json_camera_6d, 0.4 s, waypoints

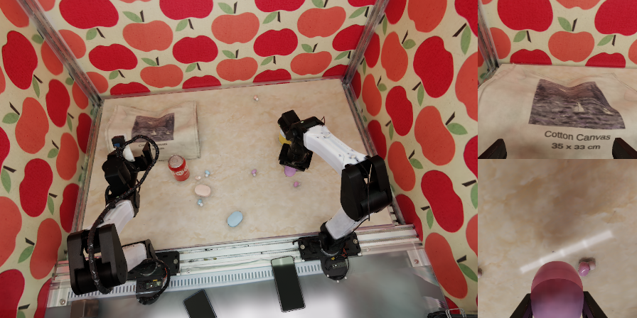R 189 27 993, 0 46 89, 94 30 -16, 40. L -363 -41 964, -9 -73 68, 99 -13 -1, 88. Camera 977, -2 -48 -88
{"right": {"position": [0.189, 0.027, 0.993], "rotation": [0.341, -0.837, 0.429, 0.940, 0.303, -0.157], "gripper": 0.040}, "left": {"position": [-0.363, -0.041, 0.964], "rotation": [-0.096, -0.670, -0.736, 0.992, -0.128, -0.013], "gripper": 0.088}}

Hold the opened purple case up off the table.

{"right": {"position": [0.158, 0.024, 0.956], "rotation": [0.180, -0.883, 0.434, 0.982, 0.187, -0.027], "gripper": 0.033}, "left": {"position": [-0.314, -0.043, 0.919], "rotation": [-0.006, -0.617, -0.787, 0.997, 0.060, -0.054], "gripper": 0.087}}
